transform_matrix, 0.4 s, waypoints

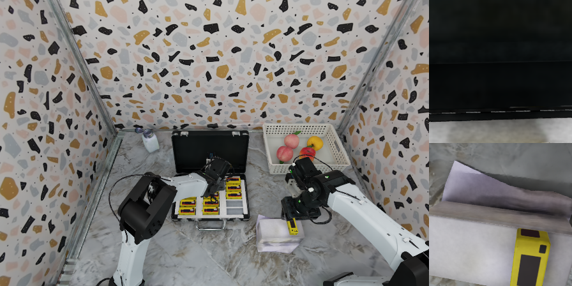R 225 -203 134, 11 14 -98, 13 -98 -13, 52. L 431 63 31, 64 1 -77, 1 -100 0, 59. Camera -126 47 873, 67 0 -74, 1 -100 0
right matrix: 0.986 0.129 0.110 0.225 0.113 -0.984 0.141 -0.203 0.127 -0.126 -0.984 0.134; gripper: 0.052
left matrix: 0.770 0.015 0.638 0.431 0.011 -1.000 0.010 0.063 0.638 -0.001 -0.770 0.031; gripper: 0.059

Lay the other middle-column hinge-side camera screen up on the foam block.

right matrix: 0.869 0.424 0.253 0.227 0.248 -0.818 0.518 -0.164 0.427 -0.388 -0.817 0.156; gripper: 0.060
left matrix: 0.782 0.020 0.623 0.412 0.027 -1.000 -0.003 0.063 0.622 0.019 -0.783 0.071; gripper: 0.047
